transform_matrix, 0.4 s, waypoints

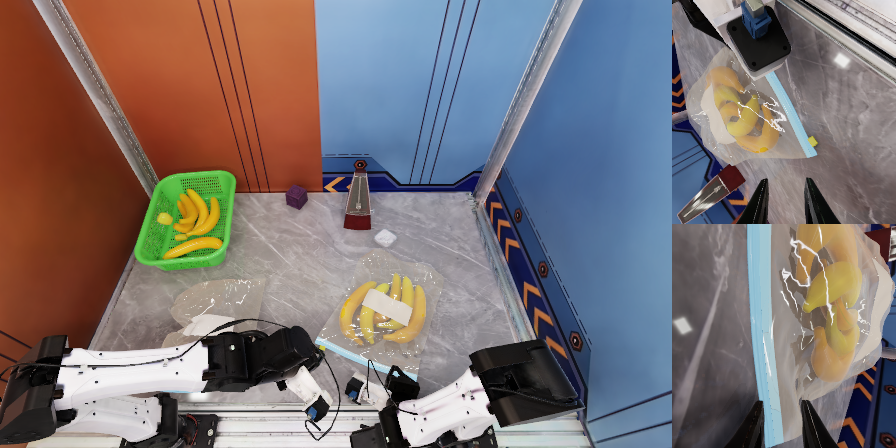R 114 -197 35, 81 -4 -58, 56 -23 79, 27. L 122 -16 129, 34 -52 -79, -37 69 -62, 26. Camera -132 -63 880, 65 0 -76, 0 -100 0
right matrix: 0.169 0.560 0.811 0.114 0.971 -0.234 -0.041 -0.197 0.166 0.795 -0.584 0.035; gripper: 0.027
left matrix: -0.864 -0.369 0.343 0.122 -0.501 0.695 -0.516 -0.016 -0.048 -0.618 -0.785 0.129; gripper: 0.026

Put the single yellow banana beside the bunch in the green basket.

right matrix: 0.148 0.532 0.834 0.119 0.975 -0.221 -0.032 -0.199 0.168 0.818 -0.551 0.031; gripper: 0.028
